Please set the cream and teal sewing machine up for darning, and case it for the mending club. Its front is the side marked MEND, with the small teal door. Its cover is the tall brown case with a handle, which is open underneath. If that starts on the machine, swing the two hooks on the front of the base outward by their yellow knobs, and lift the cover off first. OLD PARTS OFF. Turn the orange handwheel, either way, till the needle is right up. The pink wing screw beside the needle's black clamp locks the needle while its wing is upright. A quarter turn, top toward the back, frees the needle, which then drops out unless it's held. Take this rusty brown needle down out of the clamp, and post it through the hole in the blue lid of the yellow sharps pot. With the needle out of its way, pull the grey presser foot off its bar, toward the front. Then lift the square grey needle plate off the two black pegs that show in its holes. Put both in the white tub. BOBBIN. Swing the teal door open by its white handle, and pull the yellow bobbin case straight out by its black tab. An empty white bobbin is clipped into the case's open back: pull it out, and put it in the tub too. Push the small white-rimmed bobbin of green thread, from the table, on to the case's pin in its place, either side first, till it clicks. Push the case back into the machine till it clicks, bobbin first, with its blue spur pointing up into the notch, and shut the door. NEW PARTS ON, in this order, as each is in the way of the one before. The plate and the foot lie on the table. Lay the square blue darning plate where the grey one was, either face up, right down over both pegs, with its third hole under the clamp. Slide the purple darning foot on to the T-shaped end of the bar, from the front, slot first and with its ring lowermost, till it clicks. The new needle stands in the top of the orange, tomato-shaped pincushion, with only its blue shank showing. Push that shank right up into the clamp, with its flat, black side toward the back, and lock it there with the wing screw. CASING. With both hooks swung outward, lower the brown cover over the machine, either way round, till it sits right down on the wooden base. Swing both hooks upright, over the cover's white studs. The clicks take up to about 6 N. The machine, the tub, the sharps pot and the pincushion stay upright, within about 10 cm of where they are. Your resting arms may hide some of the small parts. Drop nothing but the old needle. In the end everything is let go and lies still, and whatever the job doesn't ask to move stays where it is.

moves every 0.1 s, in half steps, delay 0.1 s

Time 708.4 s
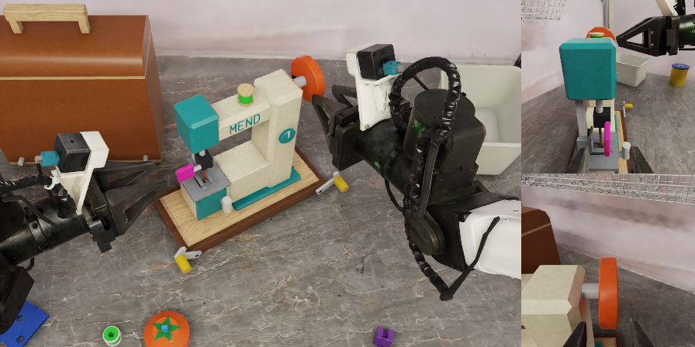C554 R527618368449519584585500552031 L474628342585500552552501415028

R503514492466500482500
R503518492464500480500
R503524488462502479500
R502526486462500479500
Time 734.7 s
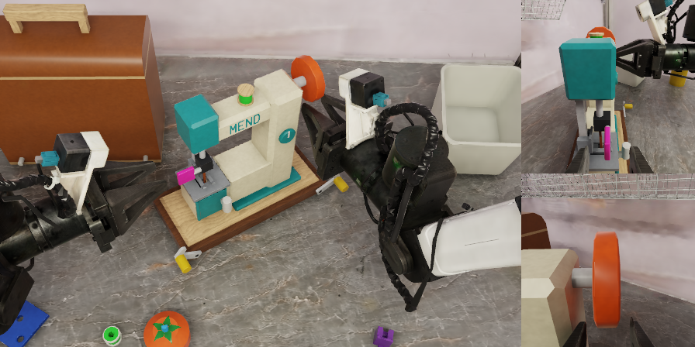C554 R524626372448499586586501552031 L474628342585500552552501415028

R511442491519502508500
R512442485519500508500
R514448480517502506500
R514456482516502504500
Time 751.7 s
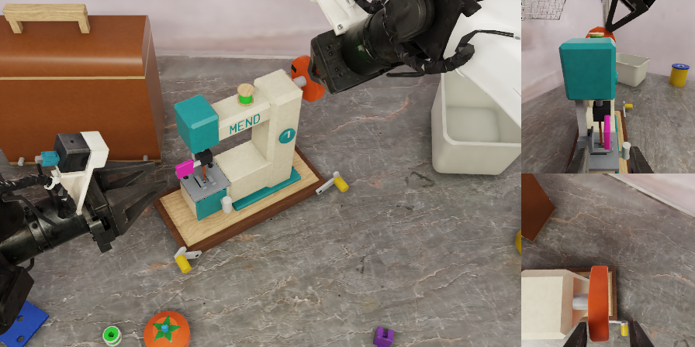C554 R525612374470581551586500551031 L474628342585500552552501415028

R489532489477496487500
R489528493483496490500
R488524499487498492500
R485520504491498495500
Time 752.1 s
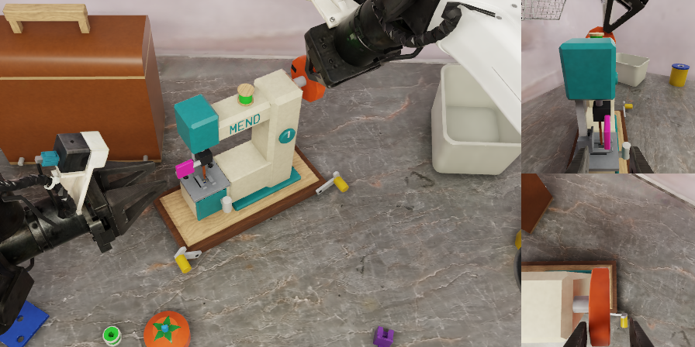C554 R525612374472584547586499552031 L474628342585500552552501415028

R486522502491496495500
R486524496491496495500
R489526495491496495500
R489526495490496497500
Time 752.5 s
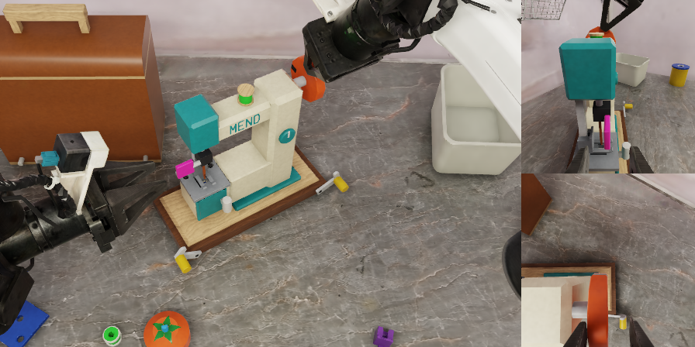C554 R524612375473584546586499552031 L474628342585500552552501415028

R489526495490498497500
R488526497492498497500
R488524497492498497500
R493516495
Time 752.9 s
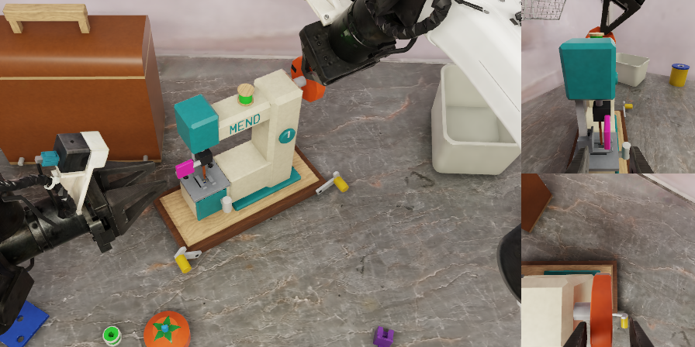C554 R523614375473586544585500553031 L474628342585500552552501415028

R498506498
hold
R502494502
R502496502
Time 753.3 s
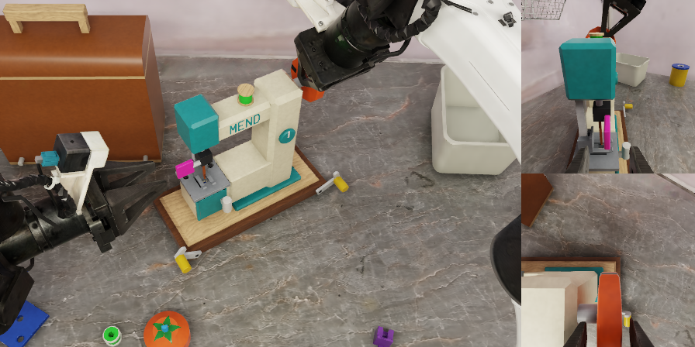C554 R523615374474587542585500553031 L474628342585500552552501415028

hold
hold
hold
R502500500500500500491
R502500500500500500491
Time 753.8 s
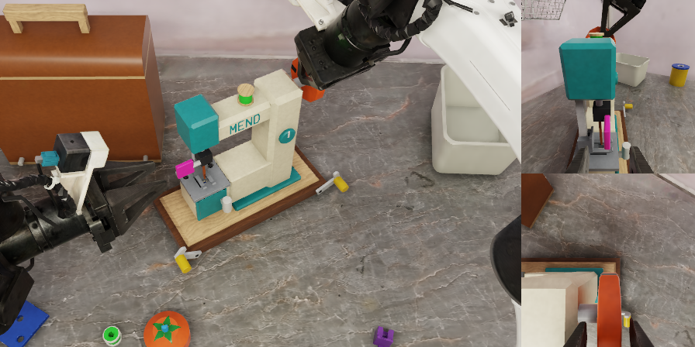C554 R523615374474587543585500553028 L474628342585500552552501415028

R502500500500500500482
R502500500500500500484
R500500500500500500490
R500500500500500500493
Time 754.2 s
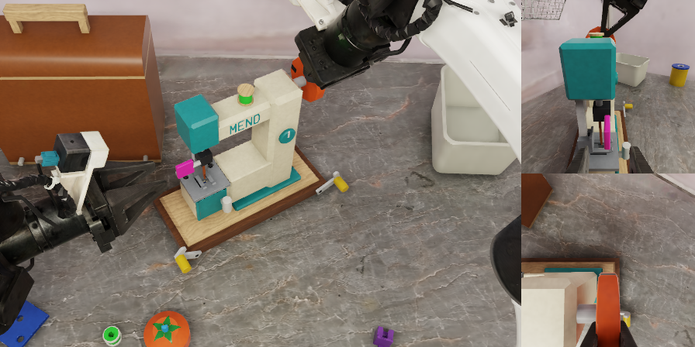C554 R523615374474587543585500553014 L474628342585500552552501415028

R500500500500500500494
R500500500500500500494
R495490511513500508490
R489480523526500515490
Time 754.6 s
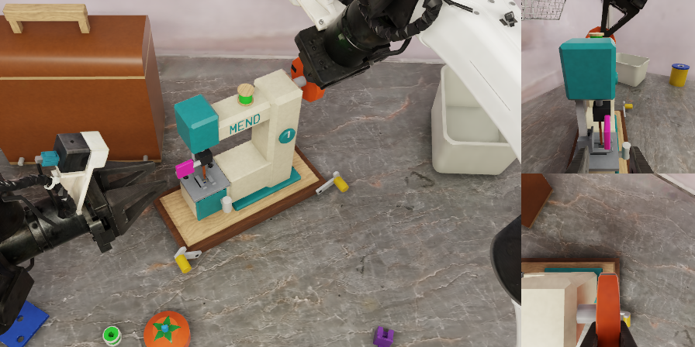C554 R523615374474586543585500553014 L474628342585500552552501415028

R491478521534500520490
R489476521538500523490
R492474519540500523490
R492474517540500523490
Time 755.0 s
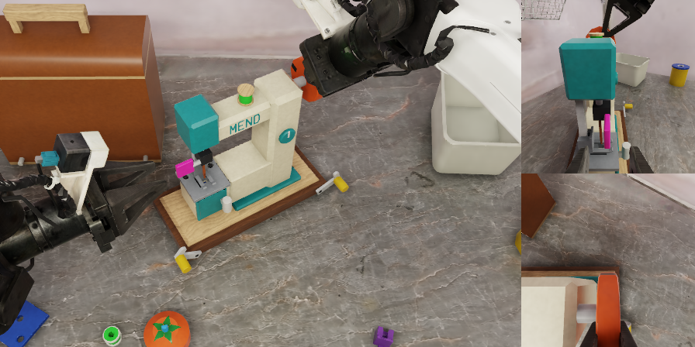C554 R523615374468579553585500553014 L474628342585500552552501415028

R494472515540500523490
R494472515542500523490
R494470513542500523490
R495470511542500523490
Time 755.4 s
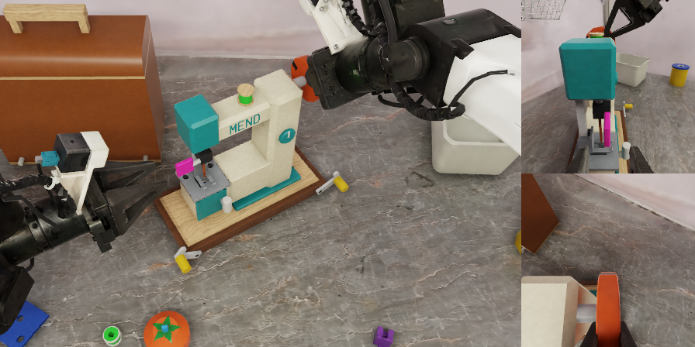C554 R523616374461567563585500552014 L474628342585500552552501415028

R497468510542500523490
R499468508542500523490
R499468508542500523490
R499466506542500523490
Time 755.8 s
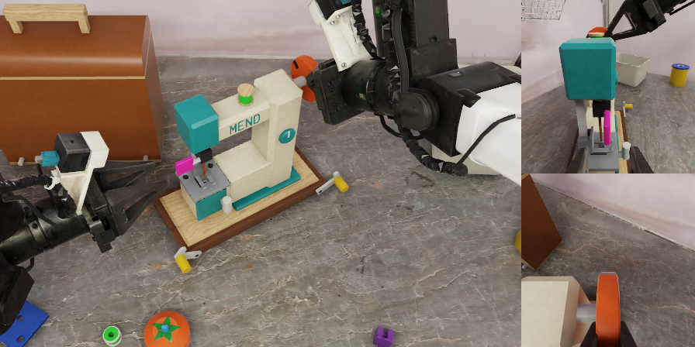C554 R524616373456554572585500552014 L474628342585500552552501415028

R500466504542500523490
R500466502542500521490
R500466500540500521490
R502464500540500521490
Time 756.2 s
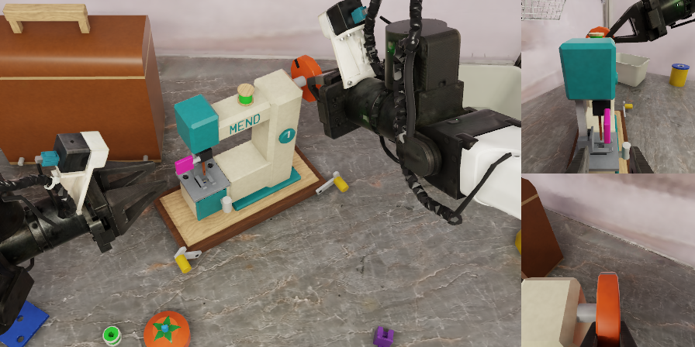C554 R524617373452538579585500552014 L474628342585500552552501415028

R504464498540500521490
R504464496540500521490
R503464494540500521490
R503464494540500521490
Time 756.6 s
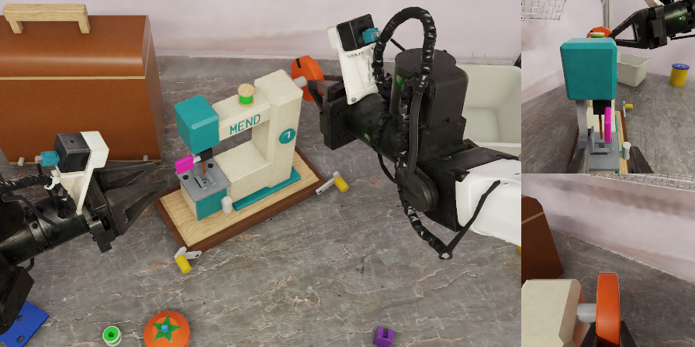C554 R524617373449523583585499552014 L474628342585500552552501415028

R505464495540500521490
R505464493540502521490
R505464491540502521490
R507464489540502521490
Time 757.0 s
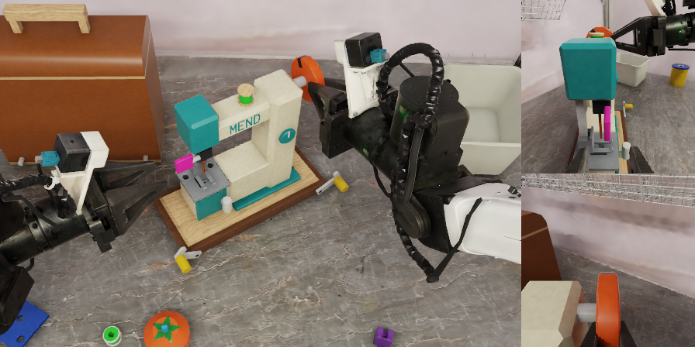C554 R524618373448509585585499552014 L474628342585500552552501415028

R509466489540502521490
R510468487538500521490
R508472487536500518490
R508474485534500518490
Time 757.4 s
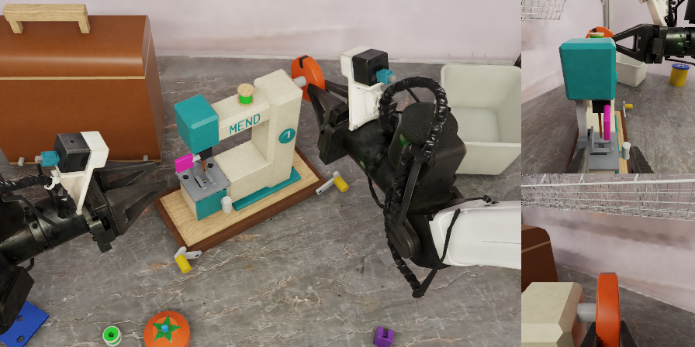C554 R524618373448497585585500552014 L474628342585500552552501415028

R508480487527502513490
R507484489519502510490
R507490489513500508490
R507496491511500505490
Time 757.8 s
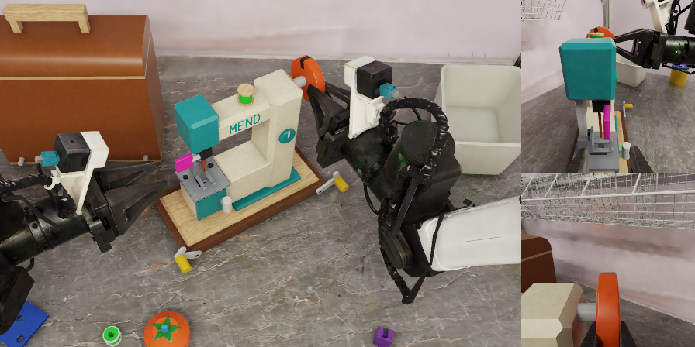C554 R524618373448489585585500552014 L474628342585500552552501415028

R505500491509500505490
R507498491507502505490
R507498491506502503490
R507498491
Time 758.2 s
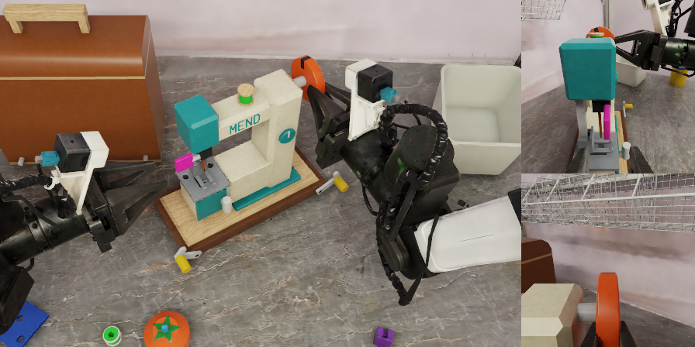C554 R524619373448487585585500552014 L474628342585500552552501415028

R505498491
R505498491
R505498491
R507498491
R505498491
R505498493
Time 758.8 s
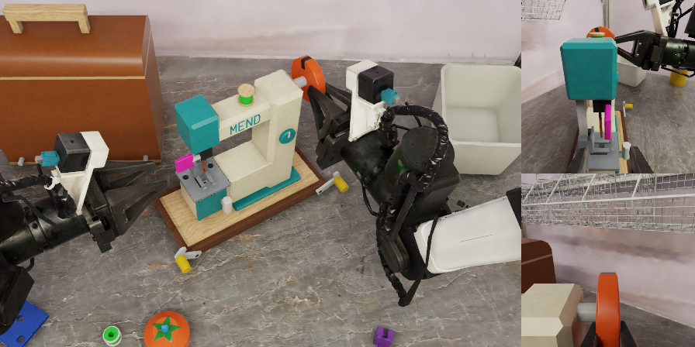C554 R524618372448486584585500552014 L474628342585500552552501415028

R505498493
R505498493
R505498493
R505498493
R505498493
R505498493
R505498493
R505498493
R502500496 L507502509498498500500
R500502500500500500490 L514504516498496502500
R500500500500500500514 L520500516
R500500500500500500508 L524498519500498502500
R500516498487500494506 L514502516
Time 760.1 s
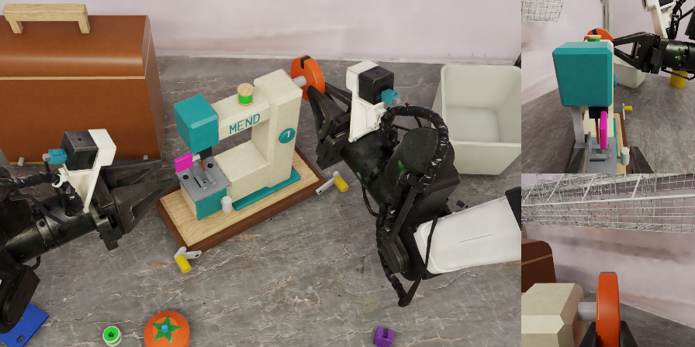C554 R524619372448486584585500552023 L477627343585499552552501415028

R502528498475500489500 L507506513
R502526496469500486500 L501508510
R505508495471500487500 L501508508
R505492493477500487500 L501506506
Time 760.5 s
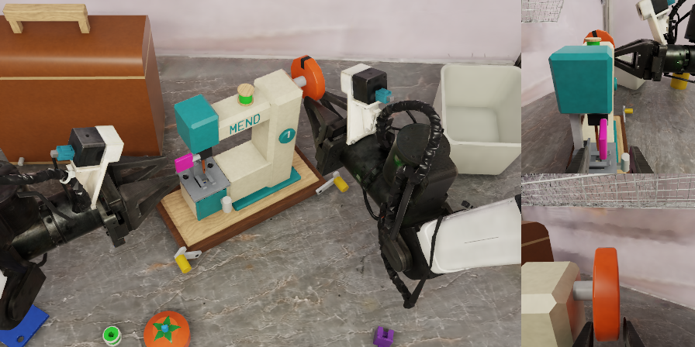C554 R524624372448499585585502552022 L477627343585500553553501415028

R503490494478500485500 L501506506
R502486498480500486500 L501506506
R502476502481500488500 L502504504
R502470502483500488500
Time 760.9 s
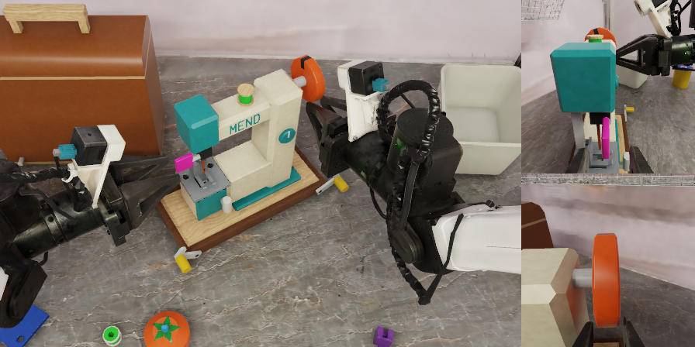C554 R525624371449515585586502552022 L477628344585501553553501415028

R500468500485500490500
R500466500487500490500
R502466500491500491500
R502458502497500494500
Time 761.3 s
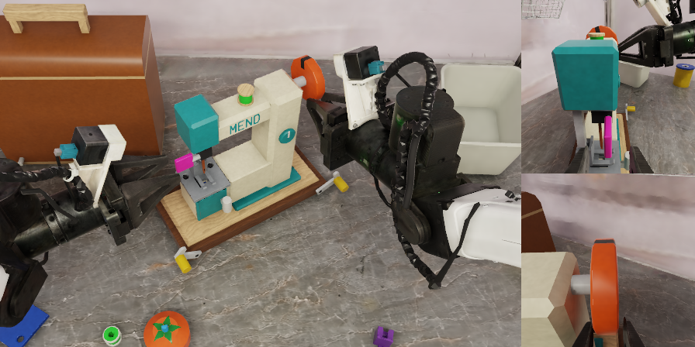C554 R525624371449523583586502552022 L477628344584501554554501416028

R502448502
R500448502
R502450502506500501500
R502454500508500501491
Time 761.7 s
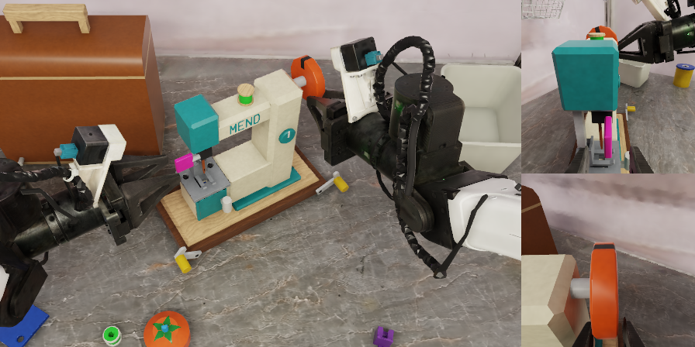C554 R525623372450527582585501552020 L477628344584501554554501416028

R502456500508500503491
R500454502510500503489
R500452502510502503492
R500454502510502503493
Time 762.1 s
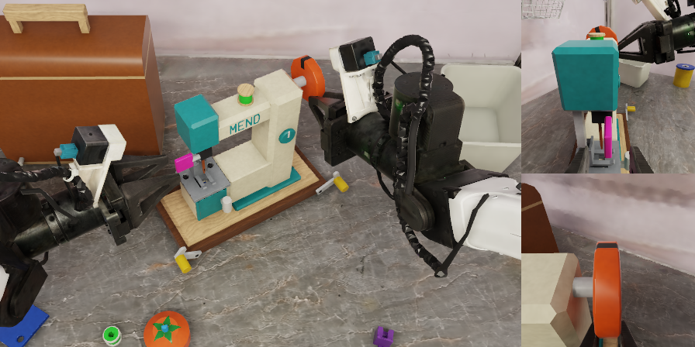C554 R525623371449528582585501553014 L477628344584501554554501416028

R502454502509502505494
R502440504523502511490
R499426506536500518490
R498426504544500523490
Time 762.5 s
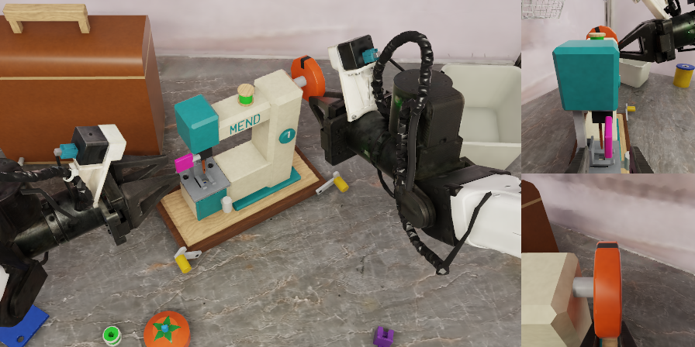C554 R525623371450529582585500552014 L477628344584501554554501416028

R498424504551500526490
R499426506553500528490
R497428508555500531490
R497432506555500531490
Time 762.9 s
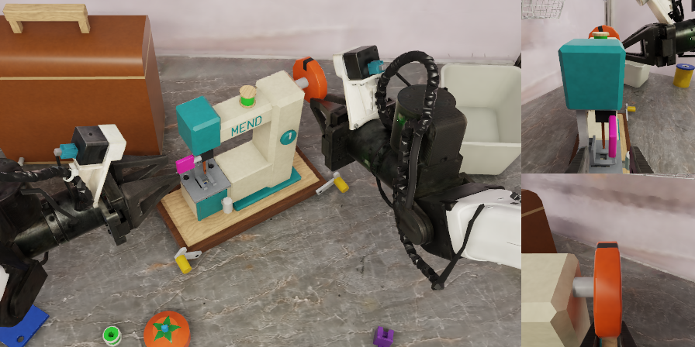C554 R525623371449518584586500552014 L477628344584501554554501416028

R500434502555500531490
R502438500551500528490
R502440496547500526490
R504450496540500523490
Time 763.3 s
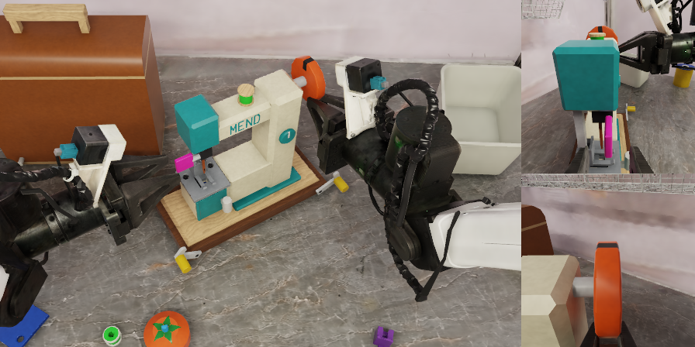C554 R524624372448506585586500552014 L477628344584501554554501416028

R503462494532500520490
R503460494528500517490
R503460494526500515490
R505460495524500515490
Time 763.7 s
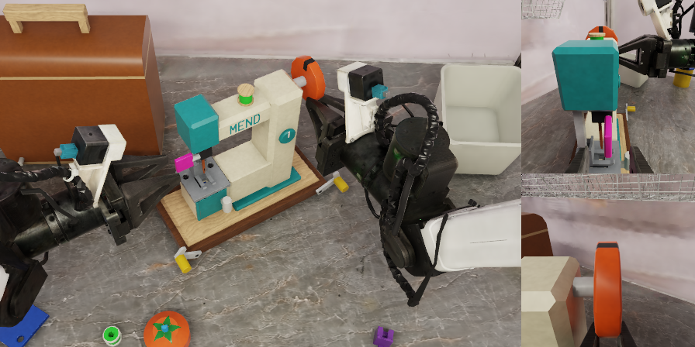C554 R524624372448501585586500552014 L477628344584501554554501416028

R505460495524500515490
R505460495523500513514
R505460495523500513512
R505460495521500512510
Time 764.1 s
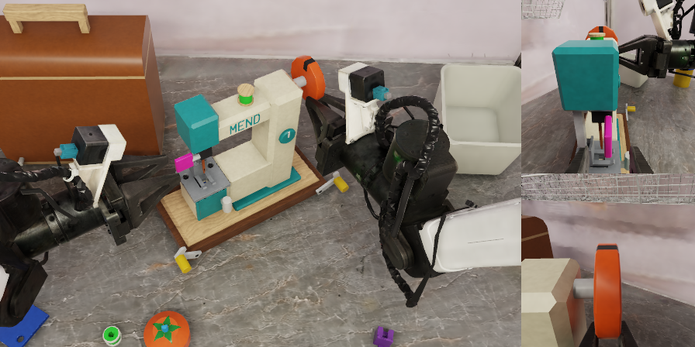C554 R524619372448491585585500552025 L477628344584501554554501416028

R502498496506500503500
R500526500494500497500
R498542502489500493500
R508548485483500490500
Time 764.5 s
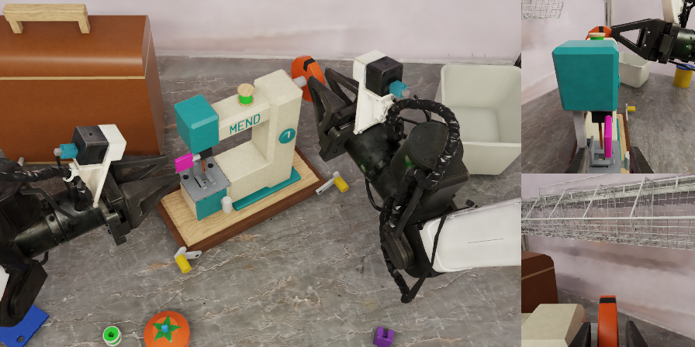C554 R525615371449484584585500552025 L477628344584501554554501416028

R518546468481500490500
R516538452483506490500
R507514442489510493500
R481504439495512493500
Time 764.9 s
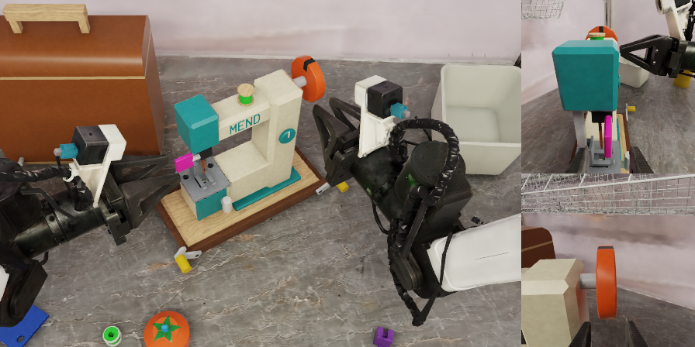C554 R528622365451493587587502550025 L477628344584501554554501416028

R457514437493510493500
R450524442491508491500
R449526450491508491500
R449524456493508491500
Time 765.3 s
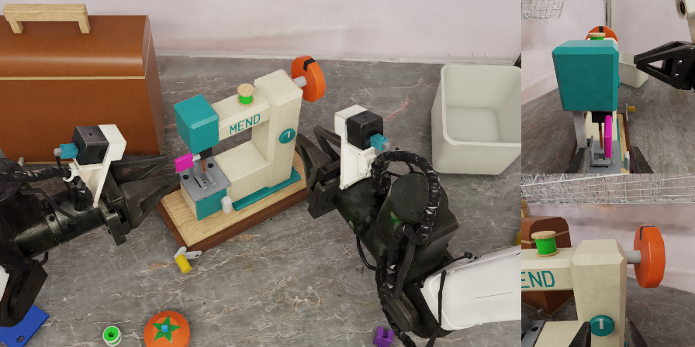C554 R518626354451498587587502549025 L477628344584501554554501416028

R443522457493508491500
R441530457491506489500
R441538457489504489500
R453540468489504487500
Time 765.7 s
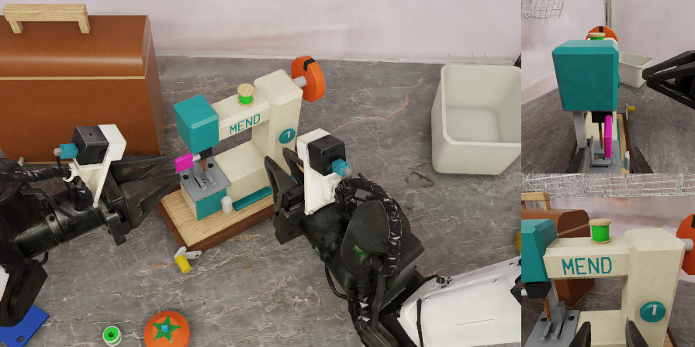C554 R508628347450499587587502550025 L477628344584501554554501416028

R451542470489502487500
R451536474491502489500
R454526479493500491500
R457518493495500493500
